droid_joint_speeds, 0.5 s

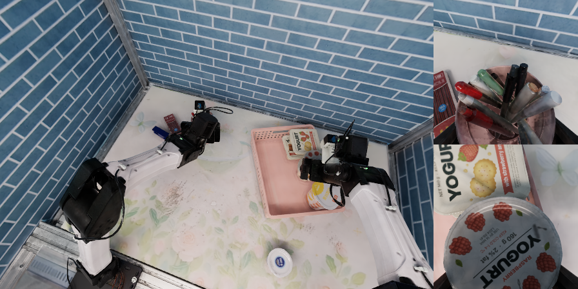R joints 7 118 99 -46 -1 -3, 492 -246 107, 41 7 -91, 17 -99 0, 92. L joints -20 119 83 -6 -27 -23, 542 187 104, 78 20 -60, 26 -97 1, 90. Camera 153 -2 752, 45 15 -88, 32 -95 0

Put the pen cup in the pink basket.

[0.00, -0.14, -0.06, -0.13, 0.02, 0.05, 0.00, -0.01, -0.15, 0.09, -0.26, 0.18, 0.19, 0.46]
